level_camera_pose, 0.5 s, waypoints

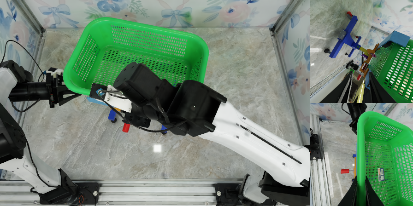R -79 511 223, -53 75 40, 24 -32 92, 15. L -271 652 330, 93 31 22, 19 -89 42, 38. Camera 844, -1 92 39, 100 1 0
R480628306447575540524468592015 L432663332593531522519411542038

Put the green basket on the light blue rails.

R480626306446574541524467591000
